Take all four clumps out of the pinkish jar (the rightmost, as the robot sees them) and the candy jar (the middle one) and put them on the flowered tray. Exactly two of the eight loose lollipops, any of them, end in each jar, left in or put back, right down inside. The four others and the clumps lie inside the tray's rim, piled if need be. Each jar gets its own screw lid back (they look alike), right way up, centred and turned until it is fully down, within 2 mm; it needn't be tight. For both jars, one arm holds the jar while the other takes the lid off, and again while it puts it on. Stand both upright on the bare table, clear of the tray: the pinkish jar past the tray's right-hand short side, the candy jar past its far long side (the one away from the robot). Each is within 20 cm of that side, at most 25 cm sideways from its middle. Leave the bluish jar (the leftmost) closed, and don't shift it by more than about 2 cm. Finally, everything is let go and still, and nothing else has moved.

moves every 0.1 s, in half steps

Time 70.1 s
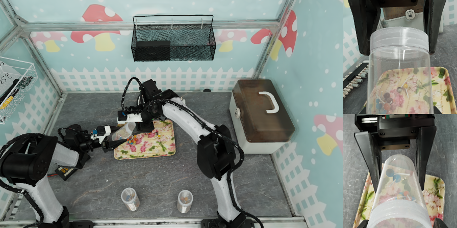C551 R459670369433575499474478594055 L450681370594505535533525409053

R499500498447556499490 L502498499
R499500498425580498490 L502498499
R499500498413594499490 L503496498
R500500500406600499490 L502496499
R500498500403604498490 L502496499
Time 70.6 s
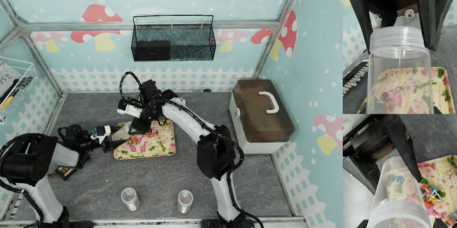C551 R459670369434575498519519596055 L450681370594506535533524408053

R501498502401610498490 L502494499
R502498503401610498490 L502494499506502501490
R504498502401610498490 L502494499506502501490
R503496505401610498490 L501492502507502500490
R503496505427582497490 L501492502507500500490
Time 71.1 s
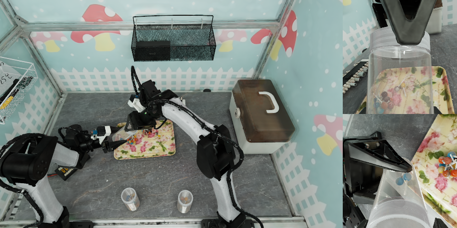C551 R459670368434575497566560544055 L450681369594506534532524408053

R504496507454554499490 L501492502507500500490
R505496508476530499490 L501492502
R505496508487518499490 L501492502
R504496507493512500490 L501492502
R505496508493512500490 L499492503
